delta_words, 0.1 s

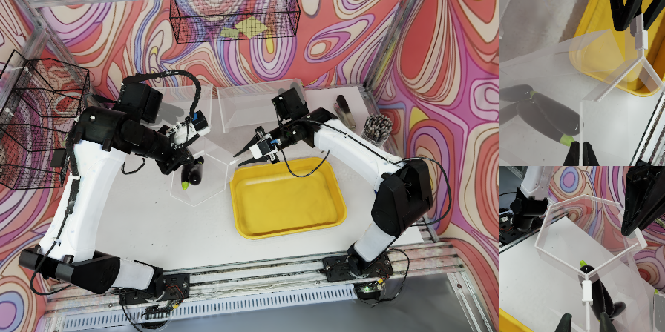R -38 599 371, -89 29 -35, -45 -50 74, 22. L -165 563 351, 42 87 24, 52 -1 -85, 1. Camera 865, -2 86 50, 100 3 0

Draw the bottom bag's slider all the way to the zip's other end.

R left 1 up 1 away 1 tipaway 1 close 1 L right 0 close 1
